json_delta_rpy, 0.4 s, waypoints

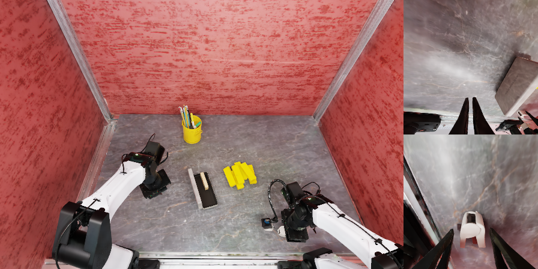R 136 -266 27, 0 -1 -100, 100 -1 0, 57. L 255 215 98, 8 -15 -99, 51 -85 17, 5. Camera -103 68 888, 63 -1 -78, 1 -100 1

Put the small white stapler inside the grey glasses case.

{"right": {"position": {"x": 1.6, "y": 1.2, "z": -1.0}, "rotation": {"roll": 0.4, "pitch": 0.0, "yaw": -0.8}, "grip": 0.64}, "left": {"position": {"x": -0.2, "y": 0.1, "z": -0.3}, "grip": 0.04}}
